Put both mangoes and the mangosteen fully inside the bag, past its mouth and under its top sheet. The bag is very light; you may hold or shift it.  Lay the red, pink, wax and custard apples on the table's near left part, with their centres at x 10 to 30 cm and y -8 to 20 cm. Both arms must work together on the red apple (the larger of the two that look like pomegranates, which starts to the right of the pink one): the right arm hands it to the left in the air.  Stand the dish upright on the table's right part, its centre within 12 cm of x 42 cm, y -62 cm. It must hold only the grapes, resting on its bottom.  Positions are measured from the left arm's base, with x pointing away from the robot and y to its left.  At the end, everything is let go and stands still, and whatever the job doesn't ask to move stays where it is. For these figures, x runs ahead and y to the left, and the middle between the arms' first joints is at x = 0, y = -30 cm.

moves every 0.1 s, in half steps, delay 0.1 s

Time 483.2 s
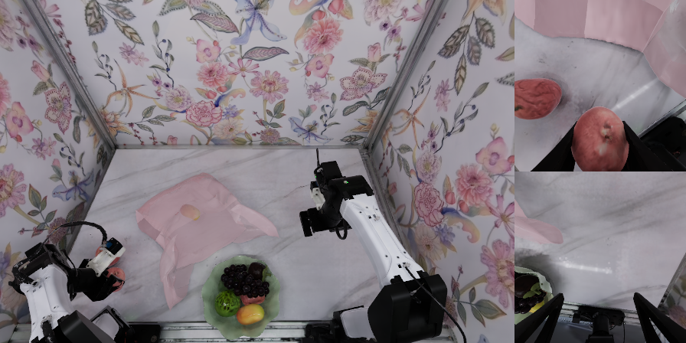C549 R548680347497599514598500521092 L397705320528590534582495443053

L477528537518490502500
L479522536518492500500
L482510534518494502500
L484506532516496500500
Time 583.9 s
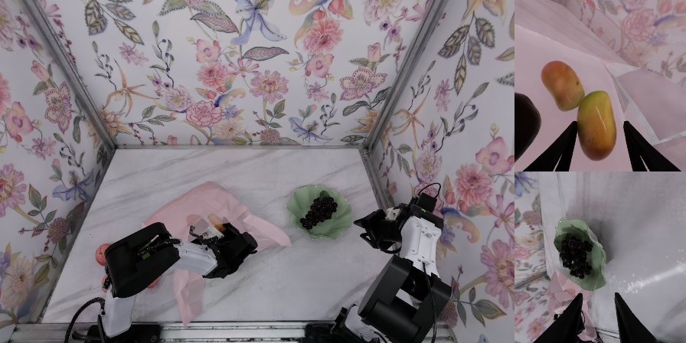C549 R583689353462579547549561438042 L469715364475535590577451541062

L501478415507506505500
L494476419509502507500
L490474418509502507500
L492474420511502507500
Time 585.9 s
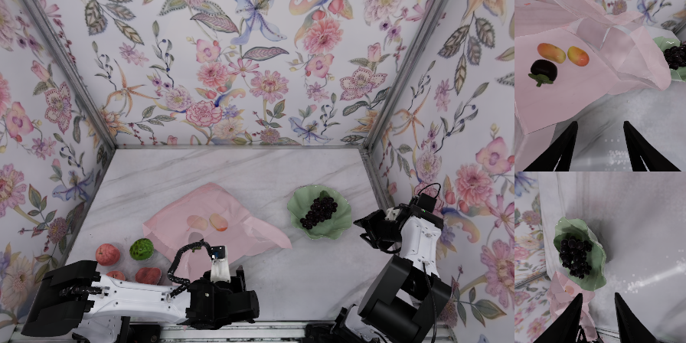C549 R583689353462579547549561437042 L481698322513563577599486495062

L483470472481530536500
L480478481489522525500
L481480490496514518500
L483482494501508510500
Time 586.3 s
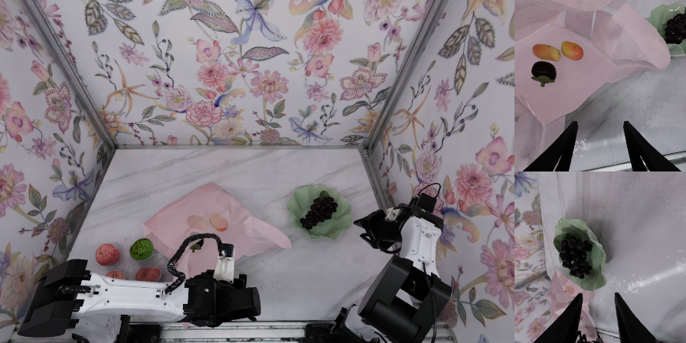C549 R583689353462579547549561437042 L481696319512572568599499484062

L486478498503506506500
L490476501504504502500
L492476501504504502500
L494478501
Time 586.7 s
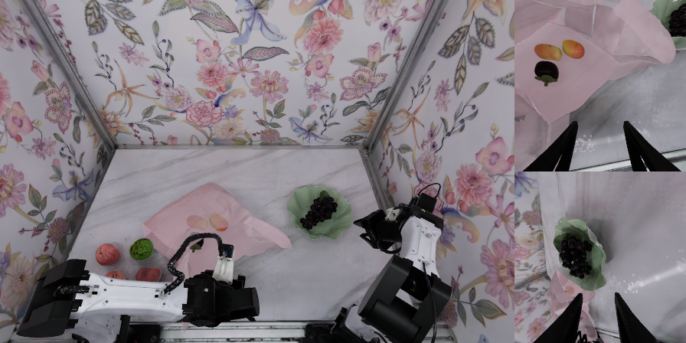C549 R583689353462579547549561437042 L480696318511573567598502482062

L498484502
L498492502
hold
hold
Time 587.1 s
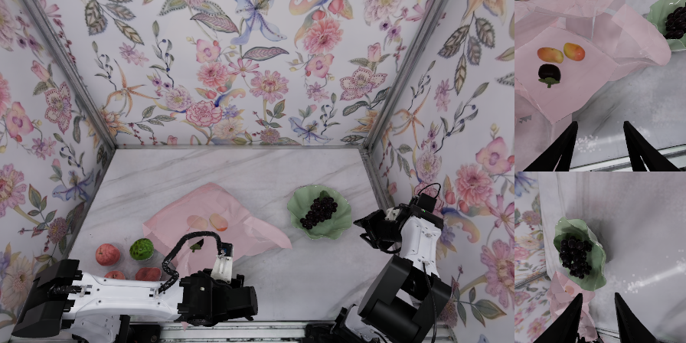C549 R583689353462579547549561437042 L479694318512573567598502481062

hold
hold
hold
hold
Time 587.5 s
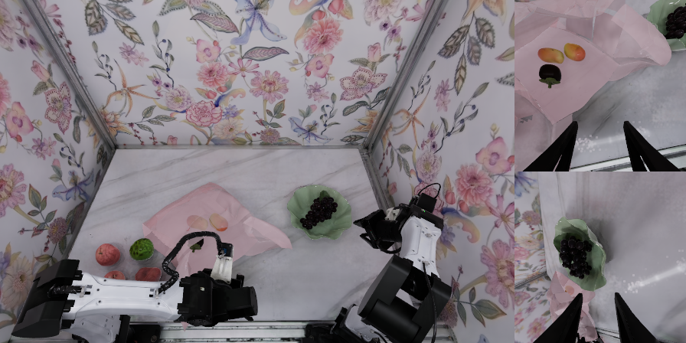C549 R583689353462579547549561437042 L479693318512573567598503481062

hold
hold
hold
hold
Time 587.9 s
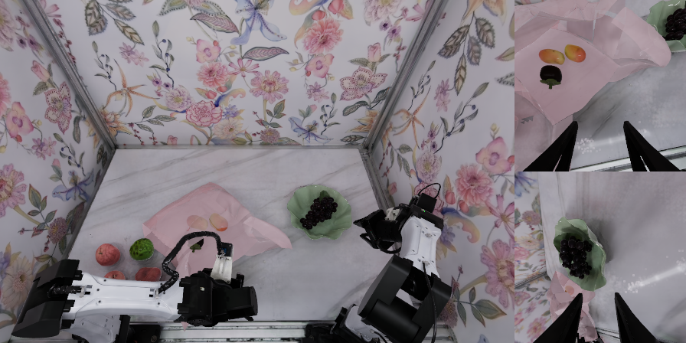C549 R583689353462579547549561437042 L479693318511572568598503481062

hold
hold
hold
hold
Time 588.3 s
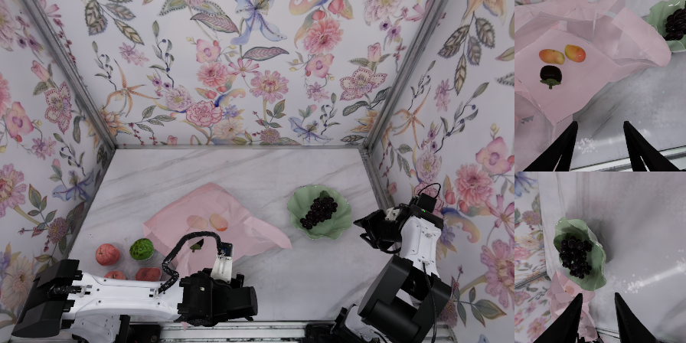C549 R583689353462579547549561437042 L479693318511572568598503481062

done
